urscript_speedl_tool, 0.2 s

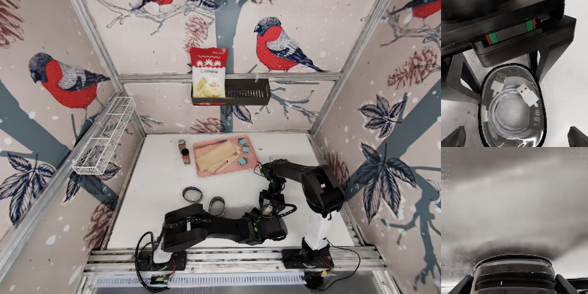R 231 861 324, -12 87 -48, 96 -2 -27, 68. L 205 822 273, 41 72 56, 79 2 -61, 92. Camera 887, 0 76 65, 100 1 0

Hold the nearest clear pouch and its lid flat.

speedl(in_tool([0.000, 0.003, 0.001, 0.00, 0.00, 0.00]), a=5) # right
rq_move(79) # right
speedl(in_tool([-0.028, 0.006, 0.078, -0.05, 0.03, 0.00]), a=5) # left
rq_move(1) # left
